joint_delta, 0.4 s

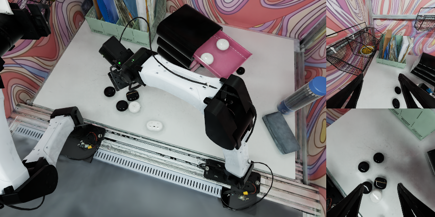R joints 68 118 101 -42 9 18, 222 168 130, 35 41 -84, 74 -67 -2, 68. L joints 26 35 68 -50 11 3, 198 362 387, 93 23 -27, 24 -97 0, 72. Camera -96 -66 696, 38 10 -92, 28 -96 0

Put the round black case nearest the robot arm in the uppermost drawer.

R531605611495463432501 L500500500500500500501
